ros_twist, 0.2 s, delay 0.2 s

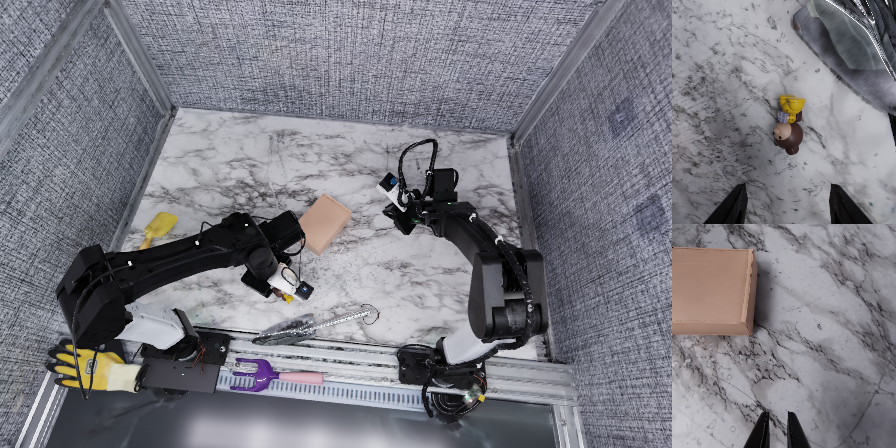R 371 -157 94, 39 58 -71, 85 -53 3, 11. L 153 108 89, -2 -9 -100, -91 42 -2, 52. Camera -106 -50 915, 46 3 -89, 9 -100 2

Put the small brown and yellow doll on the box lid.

right_twist: {linear: {x: 0.002, y: -0.030, z: -0.003}, angular: {x: -0.03, y: 0.01, z: 0.02}}
right_gripper: {position: 0.013}
left_twist: {linear: {x: -0.024, y: -0.006, z: -0.002}, angular: {x: 0.07, y: -0.04, z: -0.13}}
left_gripper: {position: 0.053}
